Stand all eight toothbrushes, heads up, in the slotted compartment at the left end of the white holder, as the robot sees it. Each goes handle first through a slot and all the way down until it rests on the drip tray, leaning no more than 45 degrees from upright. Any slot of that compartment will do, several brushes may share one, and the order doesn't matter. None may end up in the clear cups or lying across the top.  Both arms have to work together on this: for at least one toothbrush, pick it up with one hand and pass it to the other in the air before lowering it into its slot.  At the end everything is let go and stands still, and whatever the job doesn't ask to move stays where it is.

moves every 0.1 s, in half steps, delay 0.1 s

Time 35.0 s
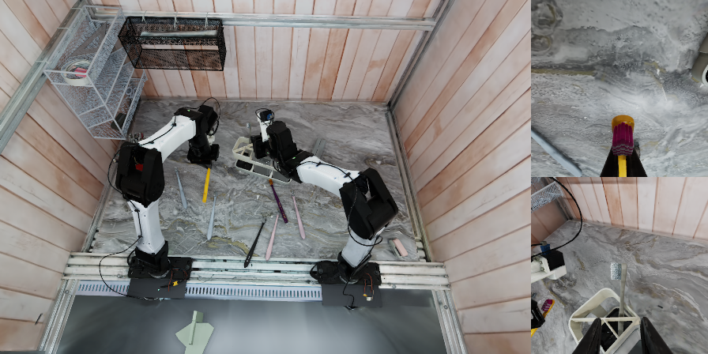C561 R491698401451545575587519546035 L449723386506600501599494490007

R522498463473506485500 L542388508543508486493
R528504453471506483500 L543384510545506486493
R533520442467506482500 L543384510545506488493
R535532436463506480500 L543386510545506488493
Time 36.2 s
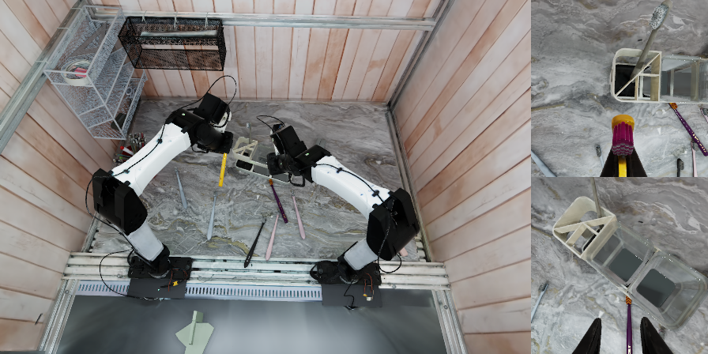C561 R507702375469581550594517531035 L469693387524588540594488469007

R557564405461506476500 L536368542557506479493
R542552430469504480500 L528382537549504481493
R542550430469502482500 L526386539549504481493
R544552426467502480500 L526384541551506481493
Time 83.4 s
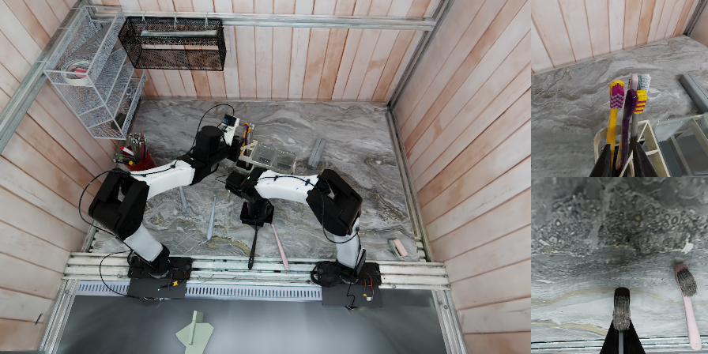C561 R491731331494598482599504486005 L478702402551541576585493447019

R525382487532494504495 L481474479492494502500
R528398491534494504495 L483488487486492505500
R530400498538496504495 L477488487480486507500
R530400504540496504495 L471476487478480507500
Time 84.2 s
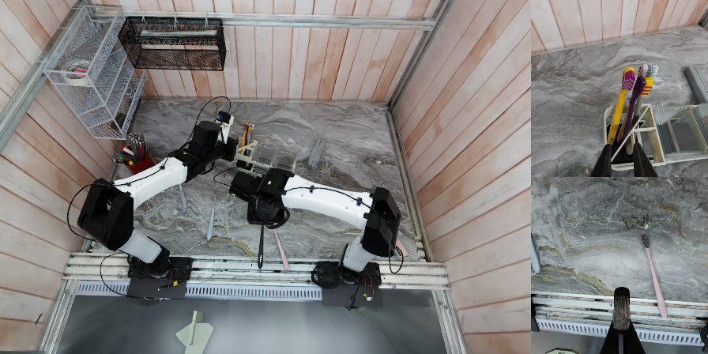C561 R496705328487598512599513499005 L472701397540558571591488459019

R520396531545494510495 L439496481472474509500
R520394541547492510495 L431500480470474510500
R516406541542492508495 L433496483474476509500
R514404547545492510495 L425498486472472509500
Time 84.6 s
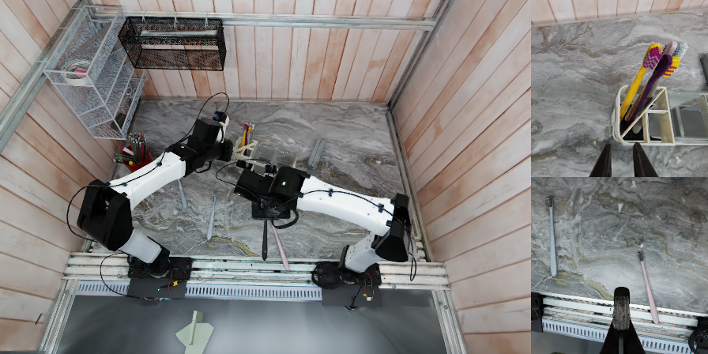C561 R499693332483594528599516506005 L466703395530570565595487470019

R511400556547490512495 L421504484471472512500
R509408554545490512495 L429504486474474509500
R503406566547490514495 L425514484473474511500
R498404576549490516495 L421526482469474514500
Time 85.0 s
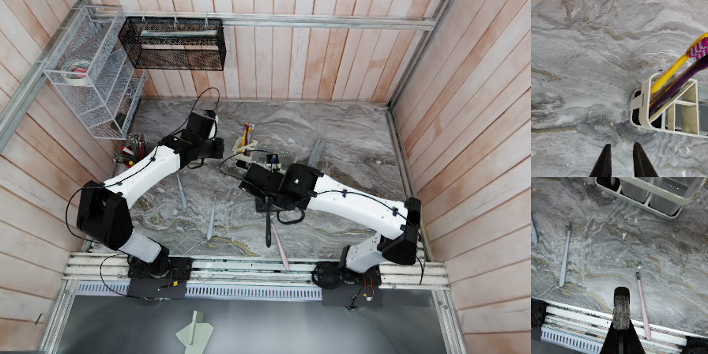C561 R500685337479589542598516515005 L458704393521578559598487483019

R494406578547492518495 L425526486469476514500
R488406585549492520495 L423528486469476514500
R485406589551490521495 L425528482469476512500
R483408591549490522495 L425526482469478512500
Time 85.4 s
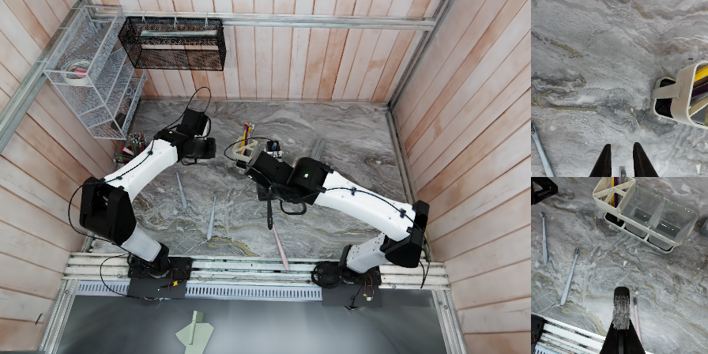C561 R500678348474580555596516523005 L448708392510587548599491495019

R479416593549490520495 L427526482469478512500
R475422595549490520495 L429526480469478512500
R473424600551490519495 L431526478469478512500
R467426602551488519495 L431526478469478512500
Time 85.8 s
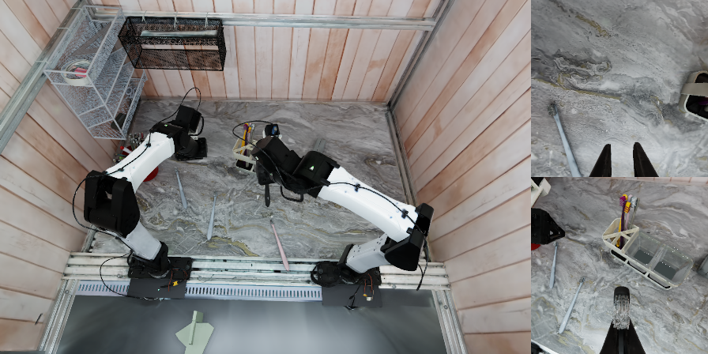C561 R498674361468568566594515530005 L438713391502593536600495507019

R461426602551486521495 L433526477469478512500
R455430600549486522495 L435524477469478512500
R460438576539488520495 L449516479474484509500
R458438576539488520495 L451514478474484509500
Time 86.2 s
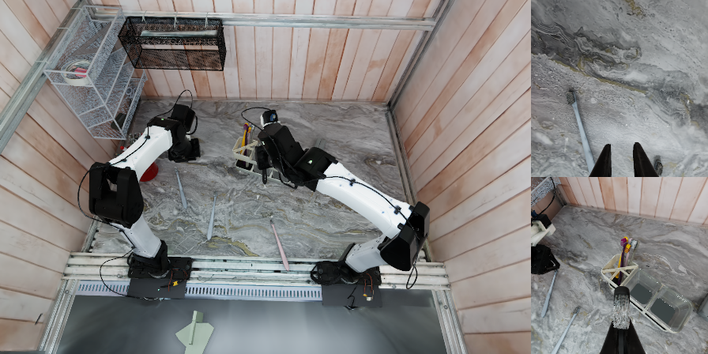C561 R495671375463555575592512537005 L431718390496597523599500517019

R456438580541488522495 L449514479475482511500
R457440592545488522495 L445518479471480512500
R462444574537490520495 L451514478475484511500
R460442572535490518495 L457512476475484511500
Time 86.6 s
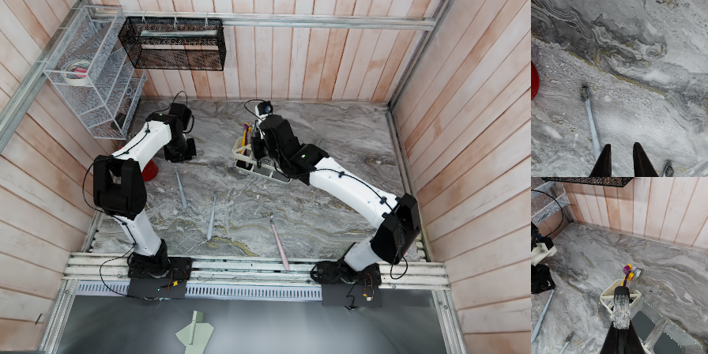C561 R491672387458545579590510542005 L426721390492599513597504524019

R456436574533492520495 L461508474477486511500
R454438584531494518495 L459508476477484511500
R463432568527496519495 L463506476478486509500
R465424560525496519495 L467502476480488509500
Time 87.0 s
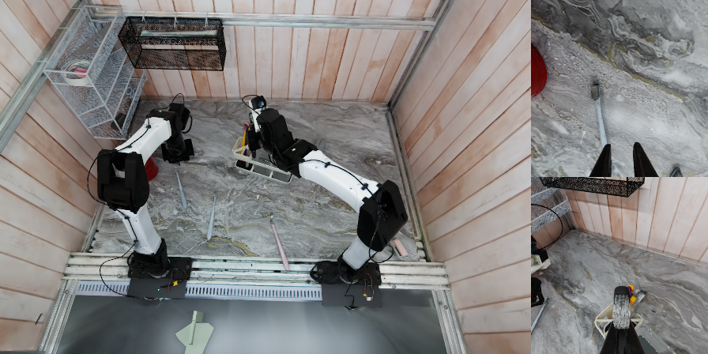C561 R486676398455541580589508545005 L423724389489599505595509529019

R468420550523496521495 L471500475482490509500
R469422552523498519495 L473498477482490509500
R472436547519498517495 L473500477482490509500
R478440537517500515495 L473498479484492509500
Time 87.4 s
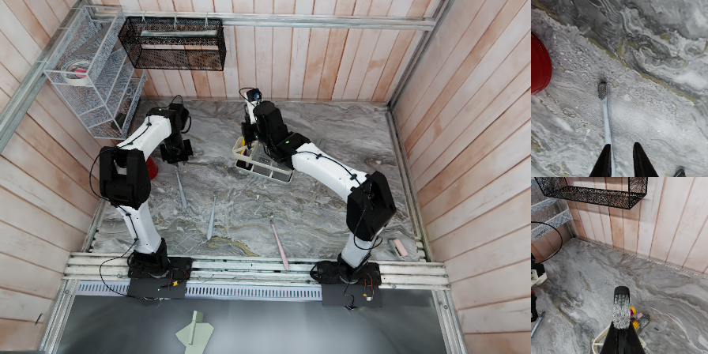C561 R483675404454537580588508547005 L421724389488599501594511531019

R482438531517500515495 L477496477486494507500
R483434527517500515495 L479492479488496507500
R483434527517500515495 L479492479490496507500
R483436529517500515495 L479492481490496507500
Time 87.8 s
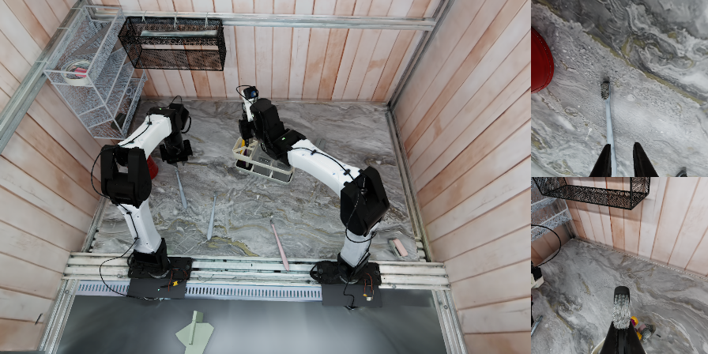C561 R481675407454537580588508547005 L421725389487599499594512532019

R483440529517500515495 L479494481490496507500
R483442529517500515495 L483494483492496504500
R485438523517500515495 L489496487494498504500
R489434519517500515495 L495498490
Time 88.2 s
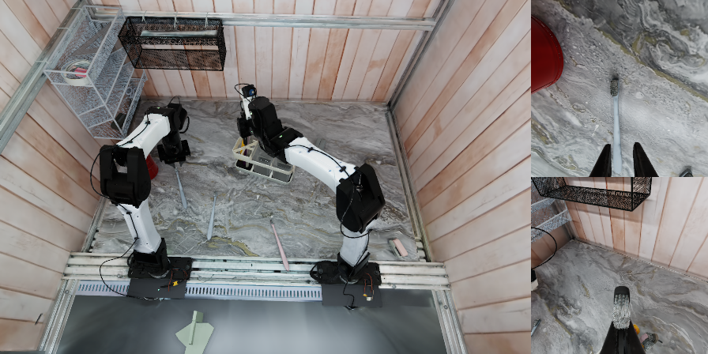C561 R479677409453537580588508547005 L418724387485599496593515533019

R491430514517502515495 L498500496
R493430514517502515495
R493432512517502515495
R493436512515500515495
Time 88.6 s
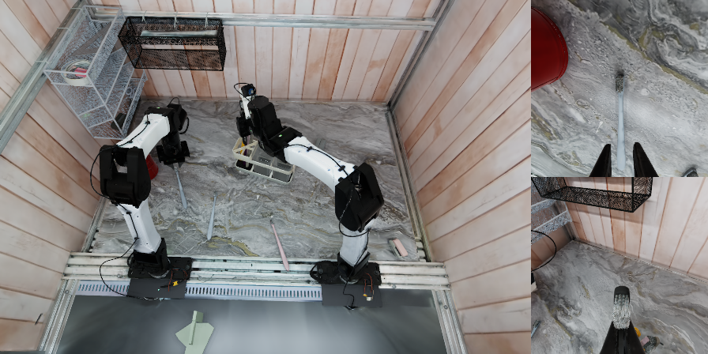C561 R479675410453536581588509547005 L418724386484599495593517533019

R493442510513500513495
R496460506509500510495
R500482504504502506495
R502498500
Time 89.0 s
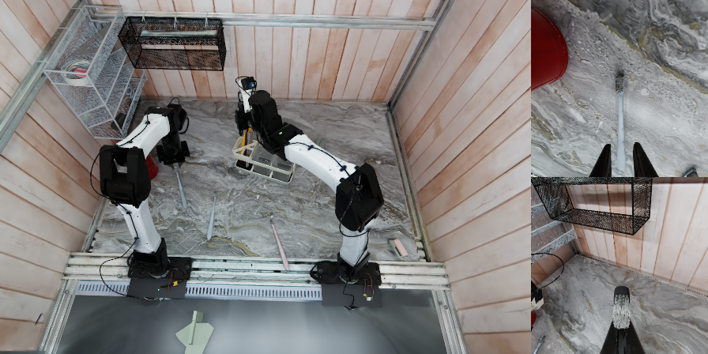C561 R478668411451528583587510548005 L418724386484599495593517533019

R502504500
R502506498
R502506498
R502506498
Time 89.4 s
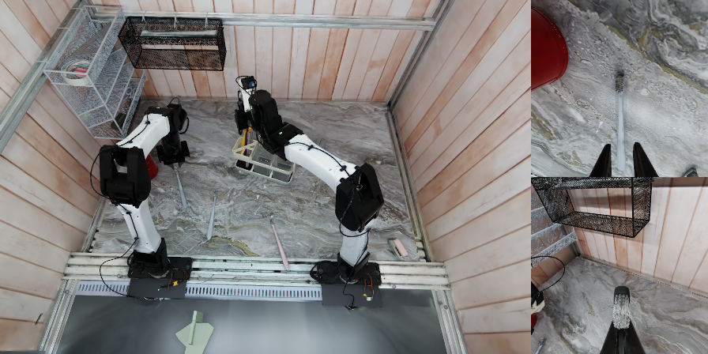C561 R478667411451528583587511548005 L418724386484599495593517533019

R502506498
R500506498
R500506498
R500506498
R500506498
R500506498
R500506498
R500514498 L500514498
R500522496502500500495 L498528496
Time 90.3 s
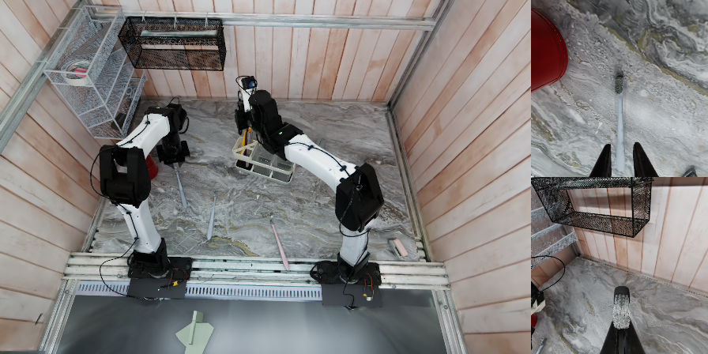C561 R478668411451528583587511547005 L418724387484599496593516533019

R498534496 L496548492
R496532496 L491564488
R494522498508500508495 L490564493
R494518498510500509495 L490562497
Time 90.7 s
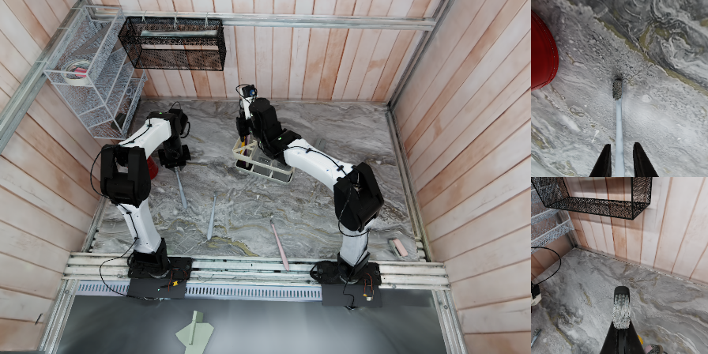C561 R479677410452531582587510547005 L418731385484599495593516533019

R492536496510502509495 L492548500
R488550495510502507495 L494538500
R486548495508502508495 L494528500
R482550495506500506495 L494524496
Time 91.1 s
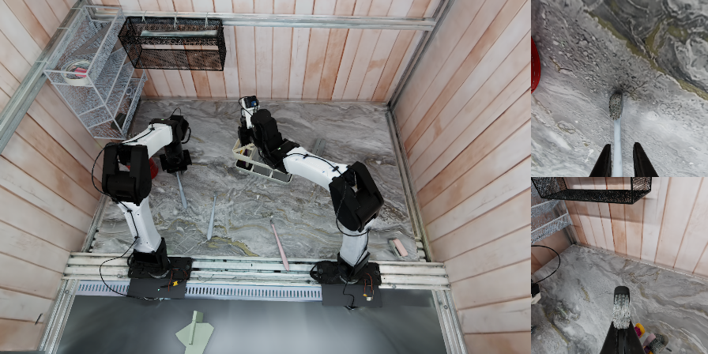C561 R478687409452530582587511547005 L417737386485599496593516534019

R484546497506500504495 L494522492
R484540495506502504495 L493520490
R484534497506502504495 L493518490
R486522497506502504495 L493516488
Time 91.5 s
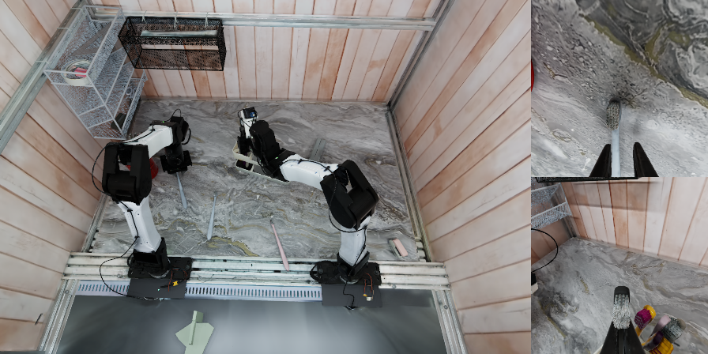C561 R477696407451530582587511548005 L417738386485599497593515534019

R490518499504502504495 L493516488
R492514500 L493518488
R492516500 L493518488
R492520498 L493518488
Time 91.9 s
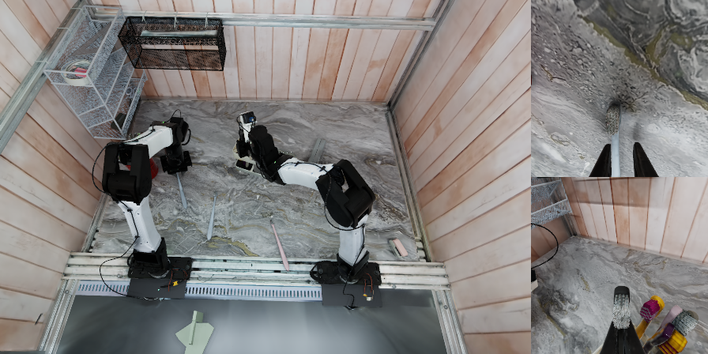C561 R476698407451529582587512548005 L417739386485599497593515534019

R492522496502500500495 L493516486
R492522496 L493516486
R492518498502502498495 L493516486
R492512498 L495514486
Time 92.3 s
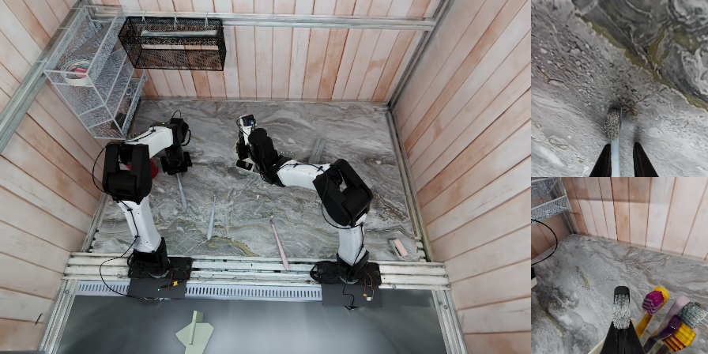C561 R476701406451529582587511548005 L416740386485599497593515534019

R494508500 L495512488
R496504500 L495512488
R496504502 L495510488
R496506502 L495510486
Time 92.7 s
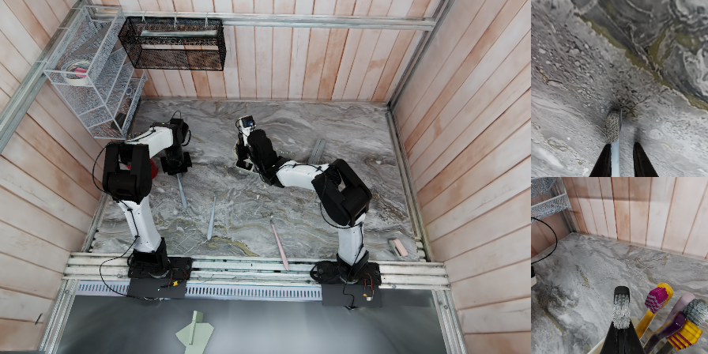C561 R476702406451529582587511548005 L416741386485599497593515534019

R496504502 L495508488
R496504500 L495506490
L495506490
L495506490
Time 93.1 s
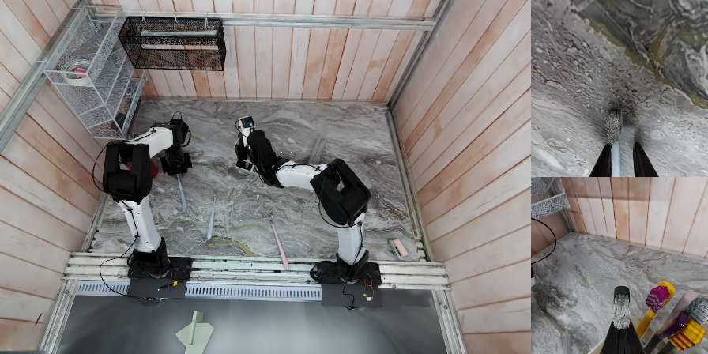C561 R475702406452529583588511547005 L416741386485599497593515533019

L495506490
L495506490
L495506490
L495506490
L495506490
L495506490
L495506490
R500500500500498500515 L495502490
R500500502500500500515 L495498490
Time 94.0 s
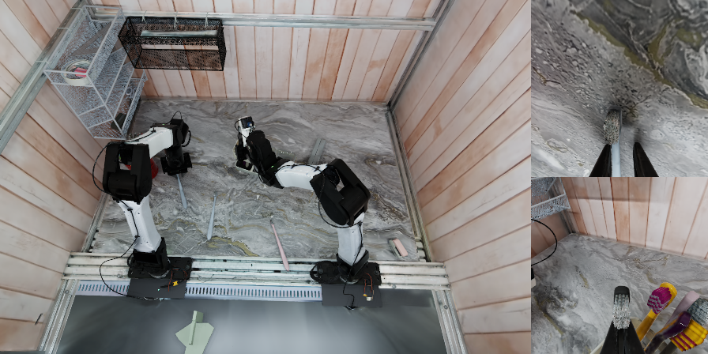C561 R475702406452528583588511547006 L416741386485599497593515533019

R500500500500500500513 L495498490496498500480
L496500492496498500480
R504500496 L498498492496498500493
R508500492 L500498492498500500495
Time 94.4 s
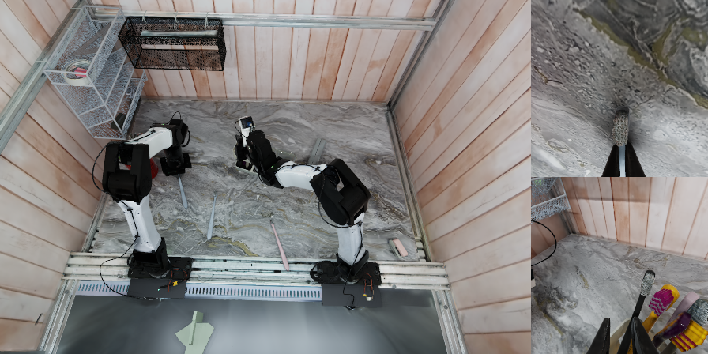C561 R475702406452528583588511547020 L416741386485599496593515533005

R515496479 L501474490500502498495
R521490471498500500500 L503450486504504498495
R524464457 L507422482518512495495
R525432447504500506500 L513396485532518490495
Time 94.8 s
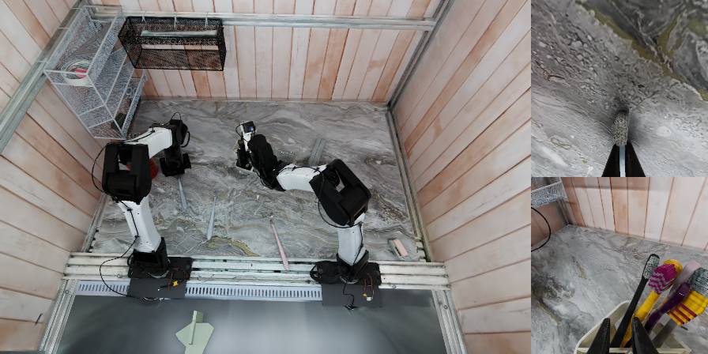C561 R478707403453533582588510547020 L415739383485599496594516532005

R522428453498500504508 L520380493543522488495
R520446463490502499508 L528380505549526485495
R515474479488502497505 L527416511537522488495
R519492471475504489500 L533422512537522486495
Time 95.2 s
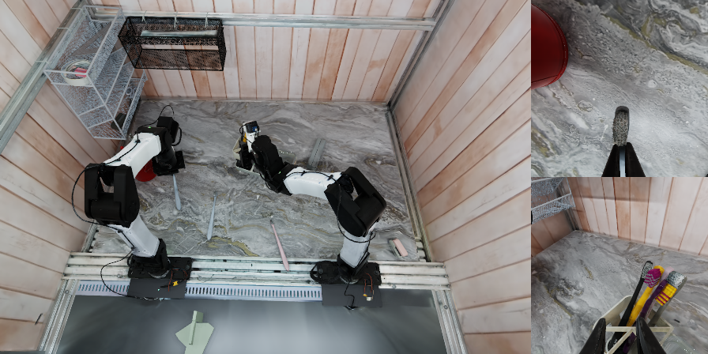C561 R480699397452531582587510548027 L416725380489598513596508526005

R518490461469504488500 L537418514539524486495
R518478461473504489500 L535422512537520486495
R524474451471504489500 L541406518543522486495
R533488440467506486500 L547402522545524486495
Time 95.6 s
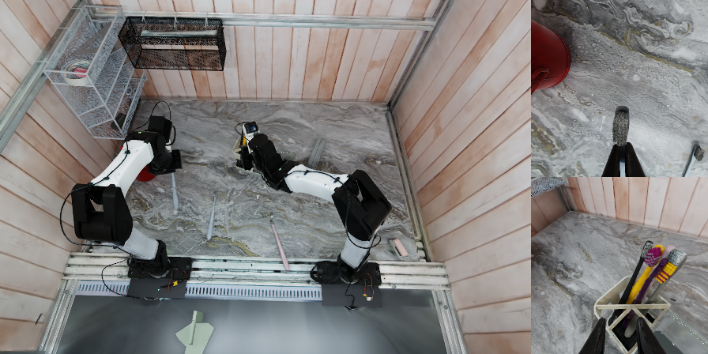C561 R481699392455545577588510546028 L418714379495596528598500518005

R531498442467506486500 L545414520539524488495
R536504430465506486500 L551406521543524486495
R540506422463506484500 L555400523545526486495
R538504428467506486500 L553408523543524486495
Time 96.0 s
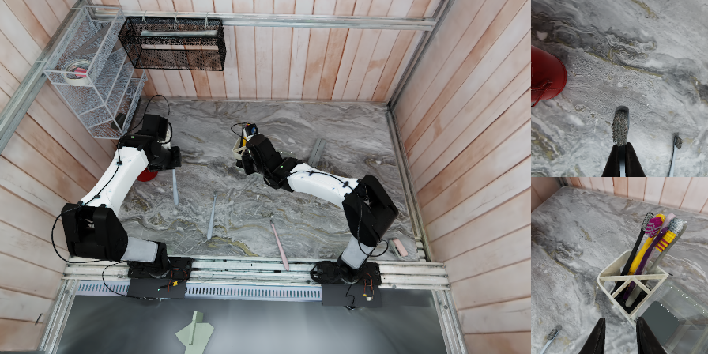C561 R485702384460561568589510544028 L423705379501591542599495509005

R540502424467506486500 L555402527545524486495
R544506418465508486500 L560400531547524484495
R542506420467508486500 L558404531545524484495
R542508416467508486500 L564396535549524483495
